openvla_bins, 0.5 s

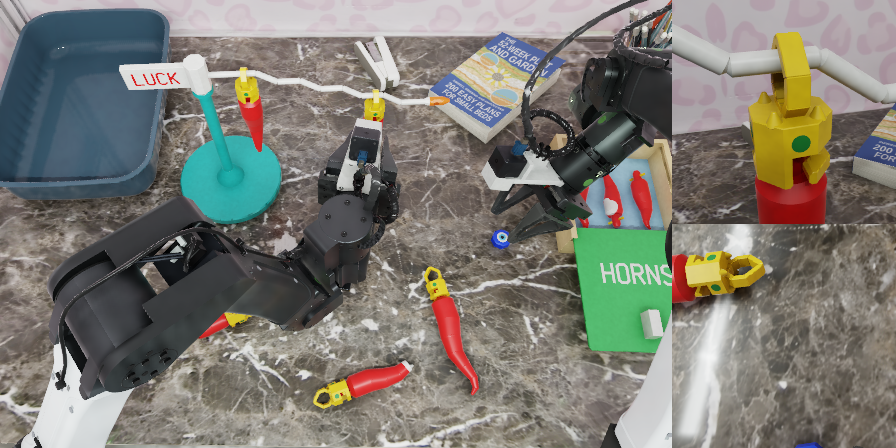R 236 -5 728, -59 61 53, -21 -75 62, 46. L 43 -109 718, 19 -87 45, 98 18 -7, 42. Camera 716, 0 -46 -89

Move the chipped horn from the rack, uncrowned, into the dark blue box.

128 128 128 128 128 128 131 130 116 133 129 128 127 120
